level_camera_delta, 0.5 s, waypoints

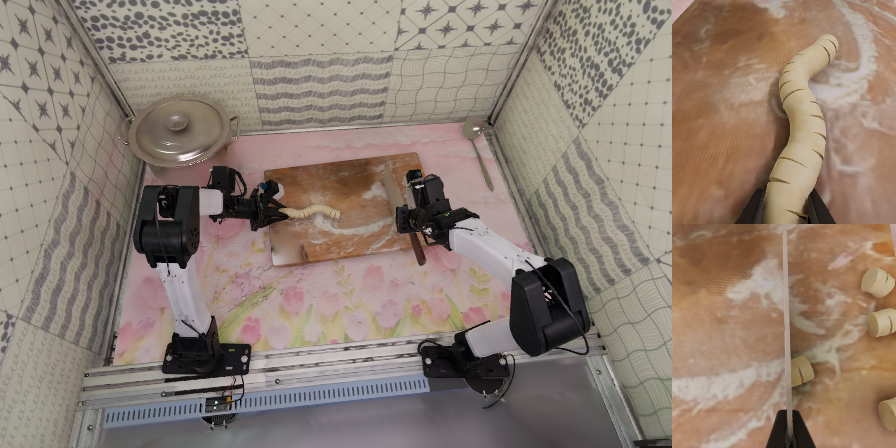R 199 839 526, -17 78 60, 98 7 17, 3. L -131 910 574, 85 48 21, 24 -1 -97, 25. Camera 944, 2 86 51, 100 -2 0

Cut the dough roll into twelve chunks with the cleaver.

R553496506503500492497 L500500500500500500499
